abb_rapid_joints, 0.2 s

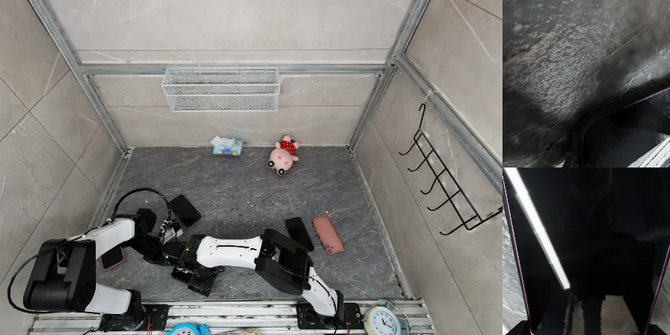R joints 75 123 92 -61 0 3, 109 81 25, -1 -2 -100, 94 -33 -1, 71. L joints -2 84 37 -53 31 20, 162 213 23, -18 -51 -84, -28 -79 54, 11. Camera -117 -57 888, 64 -1 -77, -1 -100 0
T_ROB_R: MoveAbsJ [74.6,123.0,92.3,-60.7,0.0,3.2], vmax, fine, tool0;
T_ROB_R: g_MoveTo 71.2;
T_ROB_L: MoveAbsJ [-2.3,83.8,36.6,-52.9,31.1,20.2], vmax, fine, tool0;
T_ROB_L: g_MoveTo 11.3;

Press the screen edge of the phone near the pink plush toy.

T_ROB_R: MoveAbsJ [74.8,124.2,90.5,-59.9,0.3,3.4], vmax, fine, tool0;
T_ROB_R: g_MoveTo 68.8;
T_ROB_L: MoveAbsJ [-1.7,84.6,36.7,-52.7,31.3,20.7], vmax, fine, tool0;
T_ROB_L: g_MoveTo 11.4;
